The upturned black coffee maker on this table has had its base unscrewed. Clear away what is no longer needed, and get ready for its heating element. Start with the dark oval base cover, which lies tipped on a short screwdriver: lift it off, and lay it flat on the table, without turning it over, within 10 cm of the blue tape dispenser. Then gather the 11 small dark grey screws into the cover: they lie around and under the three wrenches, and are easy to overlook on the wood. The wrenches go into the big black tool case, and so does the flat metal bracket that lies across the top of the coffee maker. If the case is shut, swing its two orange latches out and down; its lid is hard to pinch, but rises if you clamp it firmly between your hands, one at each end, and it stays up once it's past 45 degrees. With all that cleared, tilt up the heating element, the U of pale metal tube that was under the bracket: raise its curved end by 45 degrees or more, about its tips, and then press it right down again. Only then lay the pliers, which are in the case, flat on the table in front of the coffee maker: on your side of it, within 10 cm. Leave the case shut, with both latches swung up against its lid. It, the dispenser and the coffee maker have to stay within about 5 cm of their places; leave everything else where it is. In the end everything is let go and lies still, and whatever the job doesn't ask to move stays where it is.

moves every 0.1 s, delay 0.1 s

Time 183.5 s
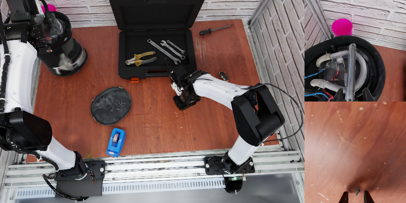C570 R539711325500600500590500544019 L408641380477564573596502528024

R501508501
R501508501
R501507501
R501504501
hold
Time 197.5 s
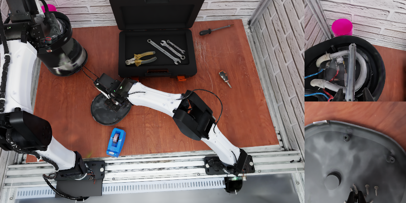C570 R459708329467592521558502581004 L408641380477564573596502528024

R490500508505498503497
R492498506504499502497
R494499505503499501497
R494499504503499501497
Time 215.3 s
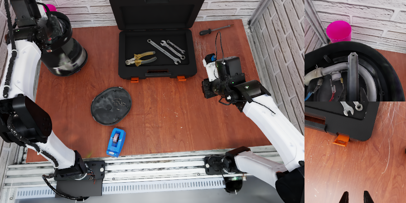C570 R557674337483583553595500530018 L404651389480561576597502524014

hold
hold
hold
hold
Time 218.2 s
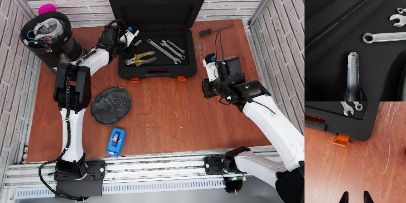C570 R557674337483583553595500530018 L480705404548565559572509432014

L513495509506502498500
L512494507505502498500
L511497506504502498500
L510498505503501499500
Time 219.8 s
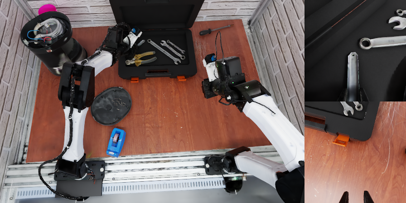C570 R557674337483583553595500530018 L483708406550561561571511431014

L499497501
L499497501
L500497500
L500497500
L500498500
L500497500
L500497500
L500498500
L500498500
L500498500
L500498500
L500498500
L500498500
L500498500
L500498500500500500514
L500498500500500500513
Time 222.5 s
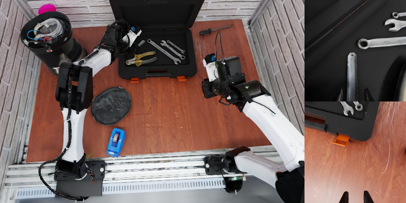C570 R557674337483583553595500530018 L482701403549563560571510431026

L456438455496494501500
L449451451492489502500
L446460452488485503500
L446462458485481502500
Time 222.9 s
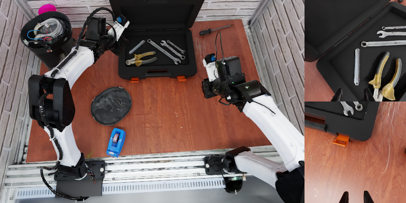C570 R557674337483583553595500530018 L470675391545562564576511436026

L445460463484477502500
L445456468485475501500
L445448474488474501500
L440446480491474499500
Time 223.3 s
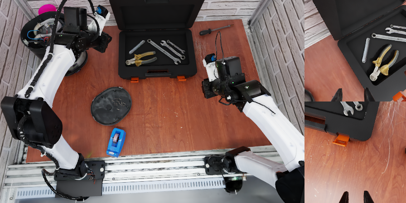C570 R557674337483583553595500530018 L456657381531569566588506452026

L435450485493474498500
L426467495494476498500
L421483503494478497500
L420503510495484498500
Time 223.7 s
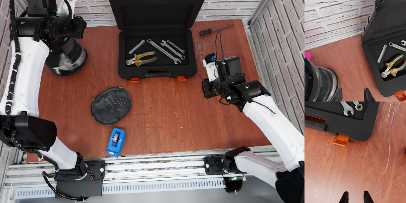C570 R557674337483583553595500530018 L435636378515567572597503476026

L423520516495489498500
L443537513493496499500
L461540510493500499500
L484529507496504500500
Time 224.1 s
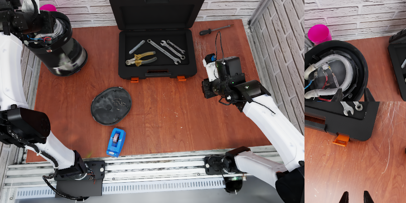C570 R557674337483583553595500530018 L410636380504568573600502494026

L496522505497505500500
L500518506498504500500
L499516507498503500500
L499516507498503500500
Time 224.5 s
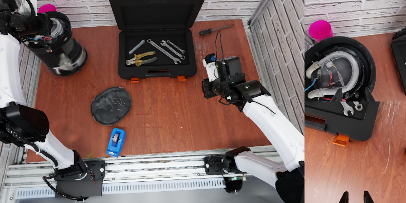C570 R557674337483583553595500530018 L408639379505570572600501492026

L499516506498503500500
L499516506
L498513504
L498506503
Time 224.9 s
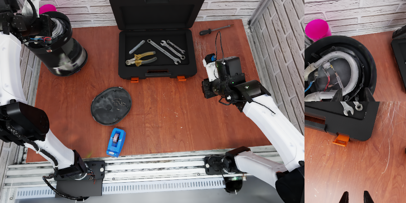C570 R557674337483583553595500530018 L409642381506571571599501490026

hold
L499497500
L500497500
L500498499
L500498499
L500498499
L500498499
L500498499
L500498499
hold
L500498499
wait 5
L502499509501499500500
L504500519
L505505524502498500500
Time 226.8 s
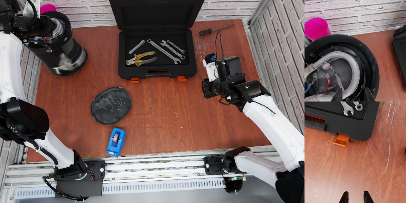C570 R557674337483583553595500530018 L408643382507570571599501489026

L506515525
L507525517
L505526512
L503525508
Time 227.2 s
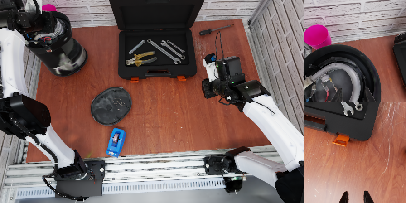C570 R557674337483583553595500530018 L409644387506569572599501490026

L502522506
L502514505
L502510504
L502507503
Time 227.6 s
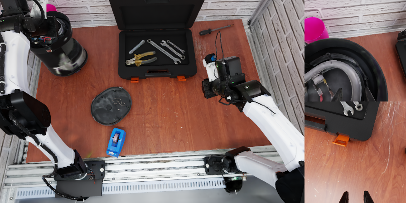C570 R557674337483583553595500530018 L409651388506571571600500491026

L503504502500499501500
L503500502
L503498502
L503498502
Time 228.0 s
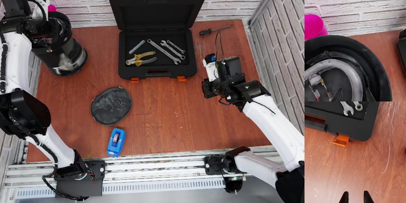C570 R557674337483583553595500530018 L408653388506571570600500491026

L503498502
L503498502
L503497502
L502498501
L500497501
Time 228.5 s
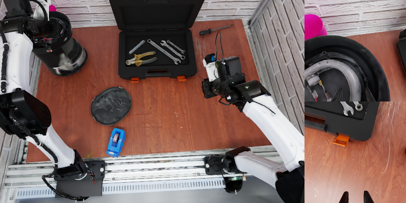C570 R557674337483583553595500530018 L409653388506571570600501491026

L499497501
L499498501
L500498501
L500498500
L500498500
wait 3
L500498500501500500495
L500499500501500500495
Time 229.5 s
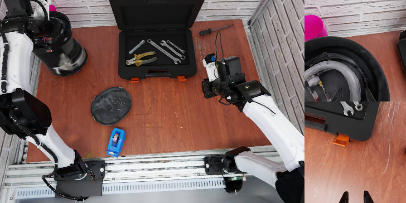C570 R557674337483583553595500530018 L409653388505571570600501492025

L500499500501500500492
L500499499500500500492
L501500498500500499492
L501501498499500499493
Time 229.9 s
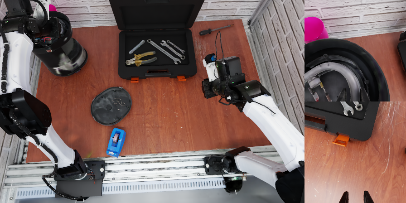C570 R557674337483583553595500530018 L409652389505570571600502492015

L502501498499501499494
L502501498499501499495
L501501498499501499495
L502501498499501499506
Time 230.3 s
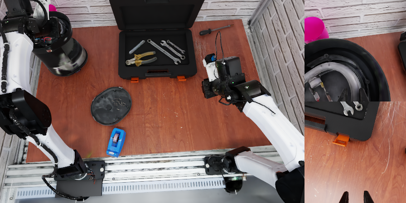C570 R557674337483583553595500530018 L409652389505570571600502492014

L502501498
L503501498
L502501498
L502501498
L502501498
L502501498
L502501498
L502501499
L502501499
L502500499
L503501499
L502500499
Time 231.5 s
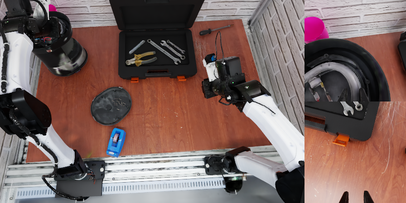C570 R557674337483583553595500530018 L409652389505570571600502492014

hold
hold
hold
hold
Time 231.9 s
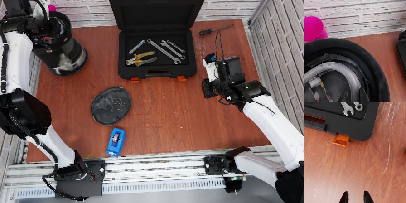C570 R557674337483583553595500530018 L409652388506571571600501491014

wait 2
L500498501501501497500
L500494501502502493500
L501489501505502487500
L500484502507502482500
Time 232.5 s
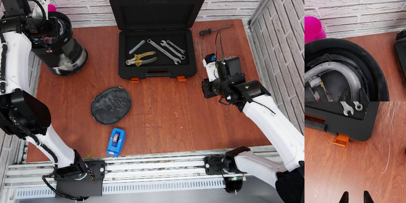C570 R557674337483583553595500530018 L409651388509570571599498489014

L497481502508501477500
L495478501509500475500
L493476501510500474500
L491476502511499475500
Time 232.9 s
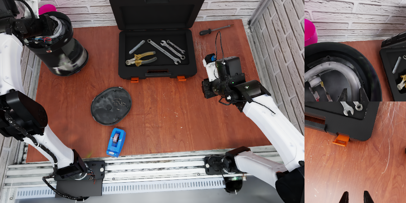C570 R557674337483583553595500530018 L409647387525562574596477487014

L489476502511499475500
L487476503512499476500
L485476503512499476500
L484476503513499477500
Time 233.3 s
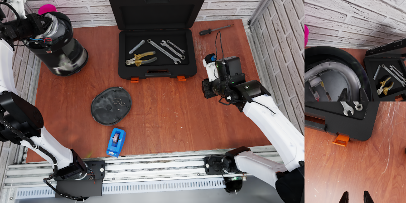C570 R557674337483583553595500530018 L406643386539548578587453485014

L483477502513499477500
L482477501513499478500
L481479501512498479500
L480482500511498479500
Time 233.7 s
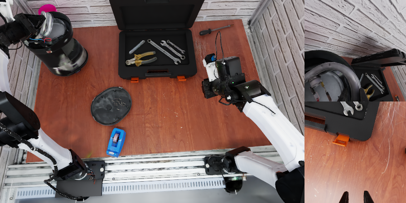C570 R557674337483583553595500530018 L402639385548531582573434482014

L482488500508497482500
L483494500505496484500
L487496501503496491500
L490497501503496495500
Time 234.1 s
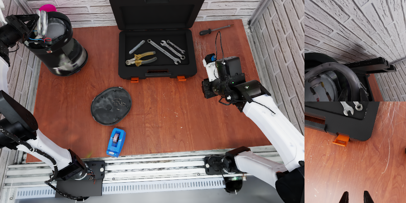C570 R557674337483583553595500530018 L398637385552517584559422479014

L492498501502496498500
L493498501502497499500
L494499501502497500500
L494499501502497500500
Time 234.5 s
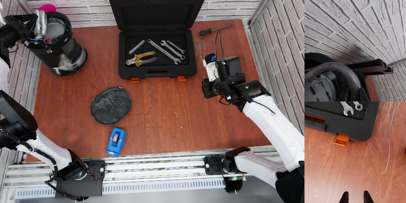C570 R557674337483583553595500530018 L398637385552515584557420480014

L494499501502497500500
L495499501502497501500
L496499502502498501500
L496499502501498502500
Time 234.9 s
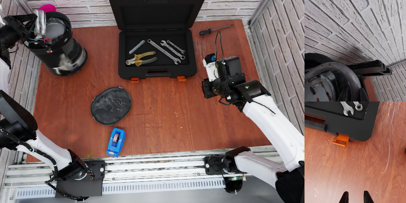C570 R557674337483583553595500530018 L397636384551514585555419479014

L496499502501498502500
L496499502501498502500
L496499502
L497499501
L497499501
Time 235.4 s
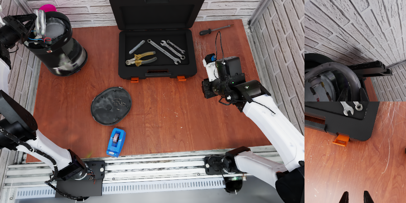C570 R557674337483583553595500530018 L397636385551514585556419480014

L498499501
hold
hold
hold
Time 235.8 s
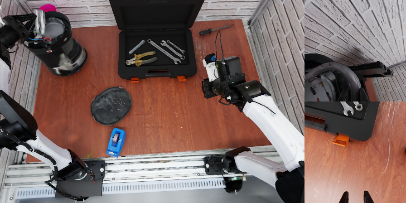C570 R557674337483583553595500530018 L397637385550514586556420480014

L501504500498499503500
L502508500495499505500
L506511500493499509500
L510514501491499513500
L514517501490500518500
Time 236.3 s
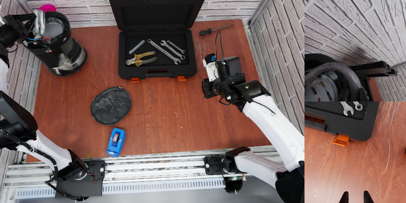C570 R557674337483583553595500530018 L397637385548518586561423482014

L515519501489500522500
L515520500489500524500
L515521501489500526500
L514523501489501526500
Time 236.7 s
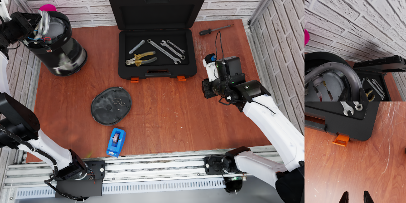C570 R557674337483583553595500530018 L400638386541534584577437488013

L513524502489501526500
L512525502490501526500
L511527504490502526500
L509528504490501526500
